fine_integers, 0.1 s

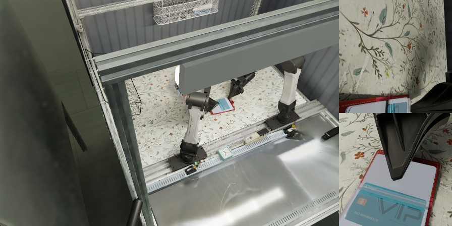R 263 -112 17, -15 85 -50, 99 17 -1, 0. L 239 -11 35, 42 -81 -41, -1 -46 89, 8. Camera -483 624 1173, 55 -24 -80, -40 -91 0
26252,-11152,1692,-14255,-16844,-8104,0,23934,-1079,3491,20105,2558,4498,847

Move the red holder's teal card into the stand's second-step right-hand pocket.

26251,-11893,942,-14666,-17136,-7819,0,25054,-1696,3101,20088,2559,4513,901
